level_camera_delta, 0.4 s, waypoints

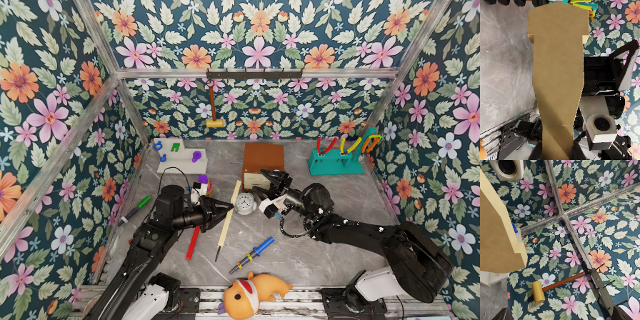R 62 612 416, -86 -16 48, 29 -93 21, 71. L -39 625 323, 88 31 37, 26 -95 18, 20. Camera 889, 0 77 64, 100 1 0

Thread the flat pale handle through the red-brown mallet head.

R494511476508497492501 L506475491506509492480
